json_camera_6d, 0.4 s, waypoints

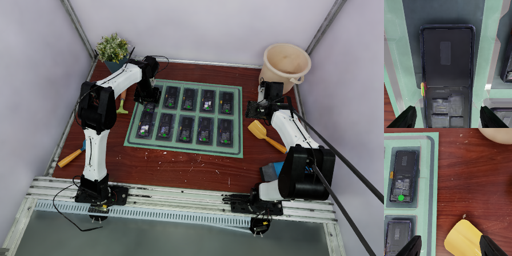R 280 -75 903, 3 -8 100, 99 11 -2, 62. L -202 -120 998, -1 44 90, 99 11 -4, 67. Camera 872, 2 -48 -88
{"right": {"position": [0.280, -0.075, 0.903], "rotation": [0.104, -0.991, -0.085, 0.994, 0.106, -0.018], "gripper": 0.062}, "left": {"position": [-0.202, -0.120, 0.998], "rotation": [0.110, -0.893, 0.437, 0.994, 0.105, -0.035], "gripper": 0.067}}

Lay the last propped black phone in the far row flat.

{"right": {"position": [0.280, -0.076, 0.903], "rotation": [0.106, -0.990, -0.088, 0.994, 0.108, -0.024], "gripper": 0.062}, "left": {"position": [-0.202, -0.114, 1.008], "rotation": [0.108, -0.893, 0.437, 0.994, 0.103, -0.034], "gripper": 0.068}}
